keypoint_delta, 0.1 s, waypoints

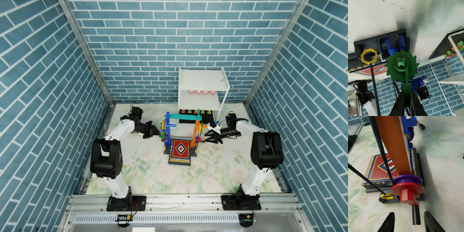R 209 784 464, -87 49 0, 9 16 98, 40. L -92 759 478, 73 67 13, 8 -28 96, 11. Camera 892, 0 78 63, 100 0 0

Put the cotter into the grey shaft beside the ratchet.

R490509471503522539504476547 L500500499498504491500498512
